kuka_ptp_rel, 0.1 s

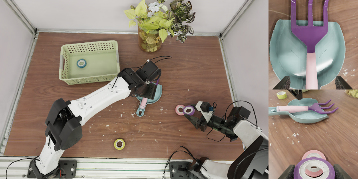R joints -37 88 34 -36 -64 -90, 256 -305 63, 53 72 -44, 80 -60 -1, 53. L joints -50 132 115 -53 1 -33, 346 -98 72, 21 -27 -94, -30 -93 20, 66. Camera 67 -39 777, 38 0 -93, 2 -100 1

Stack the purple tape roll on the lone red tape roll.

R: PTP_REL {A1 1.96, A2 -0.05, A3 -1.75, A4 5.49, A5 0.09, A6 4.41}
R: GRIP(49.1)
L: PTP_REL {A1 -0.05, A2 0.44, A3 -0.90, A4 1.44, A5 0.00, A6 0.05}
L: GRIP(41.9)
